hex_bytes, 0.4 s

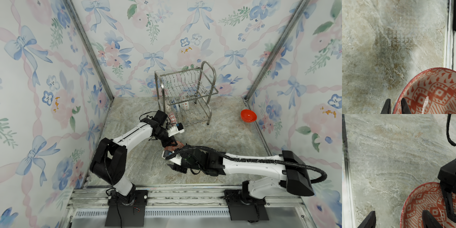R 5 706 272, -68 65 34, 25 -23 94, 55. L 28 744 380, 65 76 -5, 25 -28 -93, 12. Camera 877, 0 78 63, 100 -1 0

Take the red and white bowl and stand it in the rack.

73D7F391B7FB7A17FD6637F08048097FB7FA7FAFFF
